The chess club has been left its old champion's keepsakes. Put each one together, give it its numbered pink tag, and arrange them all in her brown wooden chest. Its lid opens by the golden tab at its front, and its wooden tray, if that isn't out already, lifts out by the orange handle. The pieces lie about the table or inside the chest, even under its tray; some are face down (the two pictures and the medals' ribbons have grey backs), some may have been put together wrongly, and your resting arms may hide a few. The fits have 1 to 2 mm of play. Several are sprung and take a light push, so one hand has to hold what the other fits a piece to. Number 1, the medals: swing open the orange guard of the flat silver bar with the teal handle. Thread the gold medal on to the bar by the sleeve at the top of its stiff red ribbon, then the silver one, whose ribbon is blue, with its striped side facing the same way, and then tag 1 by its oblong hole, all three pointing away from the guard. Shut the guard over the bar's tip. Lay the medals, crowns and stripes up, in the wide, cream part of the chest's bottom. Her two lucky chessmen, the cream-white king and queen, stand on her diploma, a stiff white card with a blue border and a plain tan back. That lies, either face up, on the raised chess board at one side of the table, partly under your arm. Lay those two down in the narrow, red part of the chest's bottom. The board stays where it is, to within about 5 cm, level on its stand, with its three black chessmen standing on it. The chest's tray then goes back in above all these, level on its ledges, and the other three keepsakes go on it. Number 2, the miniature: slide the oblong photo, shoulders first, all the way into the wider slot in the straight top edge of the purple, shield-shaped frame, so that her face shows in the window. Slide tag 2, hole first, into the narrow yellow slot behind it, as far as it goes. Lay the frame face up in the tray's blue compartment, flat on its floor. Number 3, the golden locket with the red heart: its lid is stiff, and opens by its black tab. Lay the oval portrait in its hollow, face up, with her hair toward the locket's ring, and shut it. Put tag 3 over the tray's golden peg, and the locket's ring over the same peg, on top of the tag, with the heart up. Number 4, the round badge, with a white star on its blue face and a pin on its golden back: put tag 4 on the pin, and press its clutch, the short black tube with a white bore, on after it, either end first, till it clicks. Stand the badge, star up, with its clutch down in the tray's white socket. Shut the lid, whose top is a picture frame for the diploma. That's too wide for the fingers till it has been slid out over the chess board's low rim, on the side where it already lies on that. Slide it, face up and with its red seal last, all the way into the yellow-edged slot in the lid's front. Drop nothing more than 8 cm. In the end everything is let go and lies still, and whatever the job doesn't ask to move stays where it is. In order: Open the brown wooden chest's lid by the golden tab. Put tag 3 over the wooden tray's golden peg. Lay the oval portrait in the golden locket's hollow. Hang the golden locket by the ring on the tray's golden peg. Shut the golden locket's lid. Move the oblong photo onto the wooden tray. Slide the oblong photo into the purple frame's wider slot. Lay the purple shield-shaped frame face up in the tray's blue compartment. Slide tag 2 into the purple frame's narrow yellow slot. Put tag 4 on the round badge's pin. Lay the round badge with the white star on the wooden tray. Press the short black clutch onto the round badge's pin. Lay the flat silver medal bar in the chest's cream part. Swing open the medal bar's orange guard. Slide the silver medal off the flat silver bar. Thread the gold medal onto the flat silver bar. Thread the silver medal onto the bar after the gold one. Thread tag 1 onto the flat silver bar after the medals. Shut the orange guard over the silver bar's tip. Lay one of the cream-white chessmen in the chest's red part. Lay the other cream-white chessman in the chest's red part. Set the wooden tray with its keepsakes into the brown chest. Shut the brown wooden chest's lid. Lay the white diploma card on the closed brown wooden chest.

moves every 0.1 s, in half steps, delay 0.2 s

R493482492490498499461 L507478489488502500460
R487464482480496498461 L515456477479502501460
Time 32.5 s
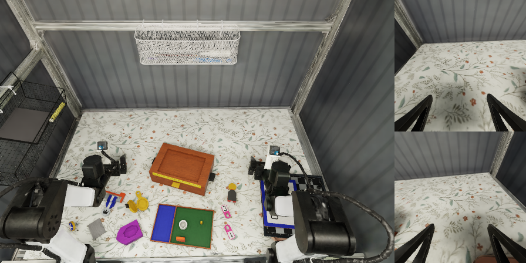C551 R566700377504536593600507493096 L409703386497541591600504502096

R479432473468494498479 L521424464466504502479
R473416470460492496500 L527408456459504501500
R468444454445490493500 L528436442444504503500
R472486437430492492500 L526478422429502502500
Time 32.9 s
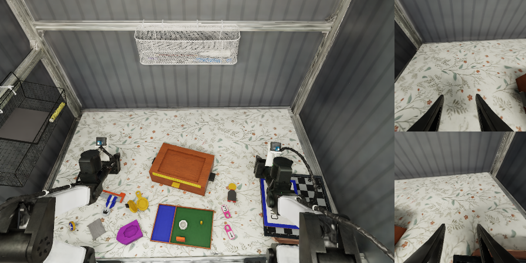C551 R564687376501541591600506496057 L412689384499547588600504499057

R476516424423492492500 L523510410421502505500
R478516420425492491500 L522512403420502506500
R476504421429492491500 L522502403424502505500
R477500425431492490500 L519498407429500505500
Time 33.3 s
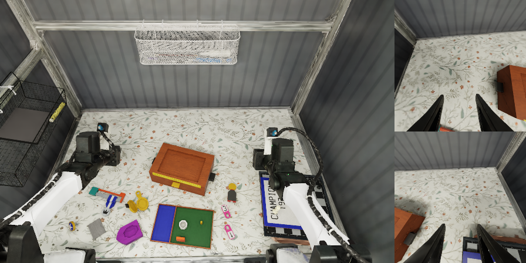C551 R559680370497564577600504500057 L418681377502569572600503493057

R477500425433492489500 L518502405427500506500
R479500422434494490500 L518504401427500506500
R481498421436494489500 L521496402429502505500
R482494422438494490500 L521492402431502506500
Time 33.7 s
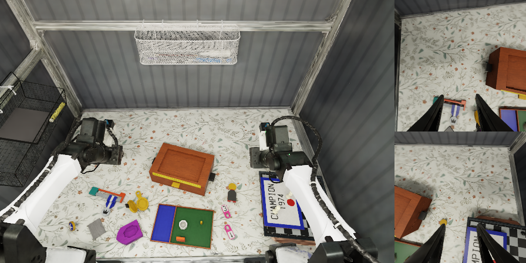C551 R553677364495583555600502506057 L423677368503587549599502490057

R492498435451498492500 L512496418446500504500
R493498437455498492500 L510496422449500505500
R495498440458500492500 L509496425453500502500
R490492448461498493500 L511488433455500503500
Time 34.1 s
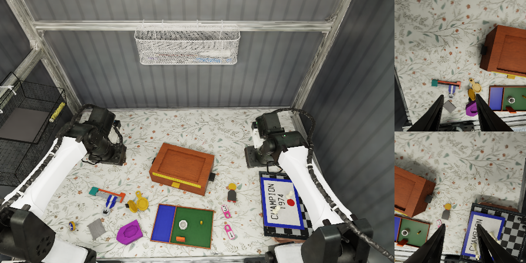C551 R550675357496594535599501510057 L426675360502596526599501488057

R494492455468500493500 L509492441463500504500
R495492456471500494500 L503496450472500503500
R496492458472500496500 L499500459480498502500
R495492461474498495500 L498500469485498502500
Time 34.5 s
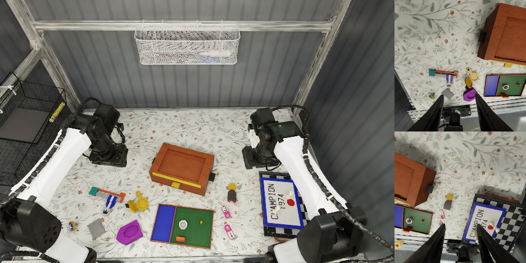C551 R548674353497598522599500512057 L428674355502599513599500486057

R494492462475498496500 L497498476488498503500
R493492460473498497500 L498498478489498502500
R492490463475500496500 L499498479489498502500
R495494468477500497500 L499498482491498501500
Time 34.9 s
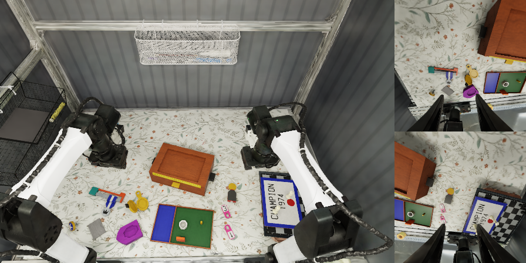C551 R546672351498599513599500514057 L428674354501599510599500486057

R498496469483500499500 L500500488494500501500
R500498472487502498500 L499500494
R500498477489502497500
R501496478490502499500
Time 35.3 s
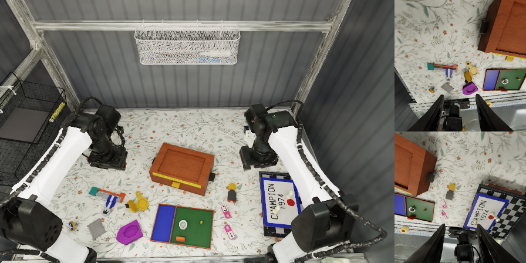C551 R546672349498600508599501515057 L428674352501600507599500487057

R502496480492502498500
R502496485492500498500
R501498490
R500500496
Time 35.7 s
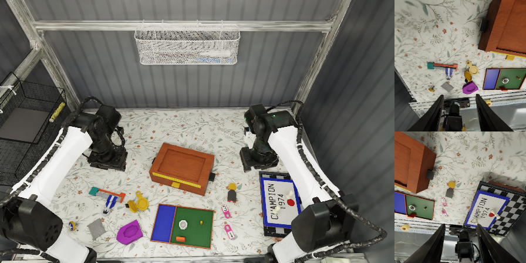C551 R546672347499600505599501514057 L428674351501600506599500487057

hold
hold
hold
hold
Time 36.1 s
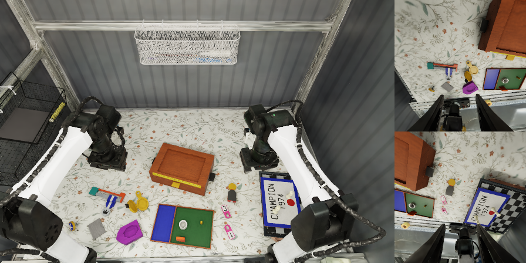C551 R546671347499600503599500514057 L428674351501600506599500487057

hold
L526516501508502498500
L551532500514504496500
L547530498514504496500
L553530499519502496500
L556528504525500495500
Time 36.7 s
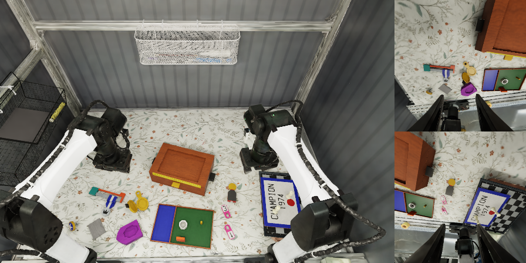C551 R546672347499600503599500514057 L435678350502600507598500482057

L567536502528500493500
L552528506525500495500
L552526513526498494500
L556528516531498493500
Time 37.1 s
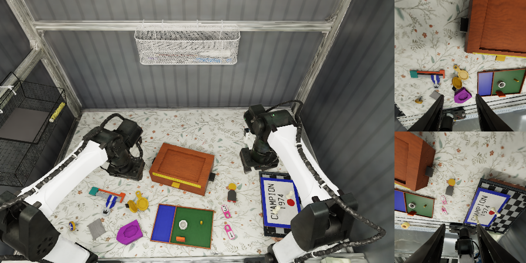C551 R546672347499600503599500514057 L445684348505599514597499477057

L564536511531500493500
L551524512526498494500
L552522518528496493500
L558526519531496493500
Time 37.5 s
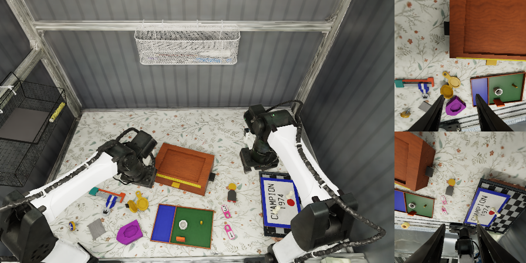C551 R546672347499600503599500514057 L455691347508597523596499474057

L562536514531498493500
L554530512526500494500
L544526520525496495500
L538524521523496496500
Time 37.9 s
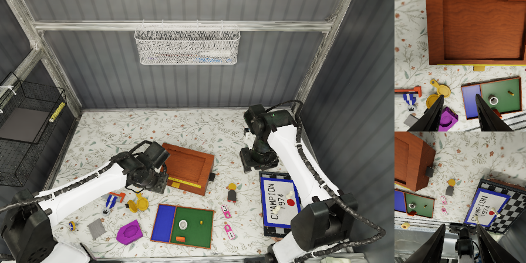C551 R546672347499600504599500514057 L464695347511594533596499470057

L535524519521496497500
L530524512517498497500
L522518513517496497500
L517514513515496498500
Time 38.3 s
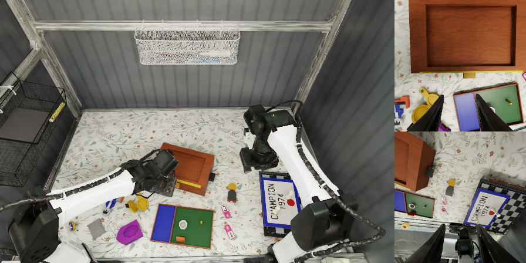C551 R546672347499600504599500514057 L470699348513591539595499470057

L513514511513496499500
L512514512513496499500
L510516508512496500500
L510516508512496500500
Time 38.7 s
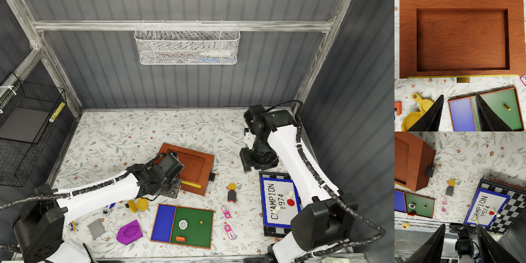C551 R546672347499600504599500514057 L474700348515589543595499469057

L507512508509496499500
L500510507507496500500
L495506508507496500500
L492506507507496500500
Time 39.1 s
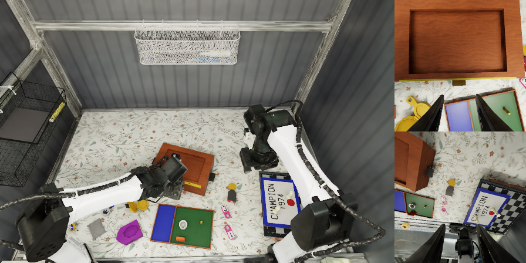C551 R546672347499600504599500514057 L476701348516588544595499469057

L492508507505496501500
L491506505505496501500
L494502506505498501500
L498500504
